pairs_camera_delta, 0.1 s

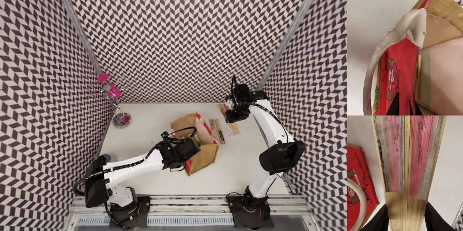R 327 26 811, -3 42 91, 96 -23 14, 47. L 34 162 746, 11 -8 99, 74 -66 -14, 12. Camera 872, -1 -64 -77

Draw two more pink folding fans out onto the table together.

R: position x=+29 y=+17 z=+81 rotation rx=-3.4 ry=+5.6 rz=+7.6 grip=-44 | L: grip=-12
